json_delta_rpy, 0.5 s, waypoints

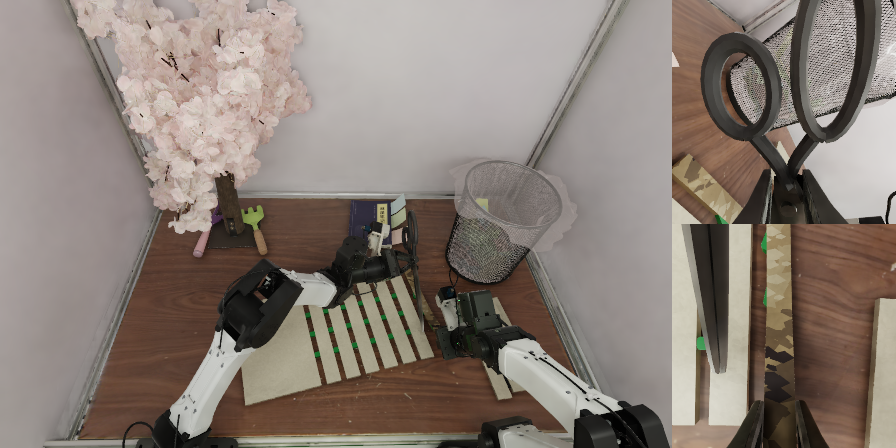R 246 -252 42, 45 12 -88, 26 -96 0, 21. L 420 -182 110, 32 -94 -12, -38 -24 89, 22. Camera -148 24 888, 66 -1 -75, 0 -100 2

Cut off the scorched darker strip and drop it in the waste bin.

{"right": {"position": {"x": 0.2, "y": 0.0, "z": -0.1}, "grip": 0.00}, "left": {"position": {"x": -3.0, "y": 0.5, "z": -3.4}, "rotation": {"roll": 0.3, "pitch": 1.9, "yaw": -1.4}, "grip": 0.00}}
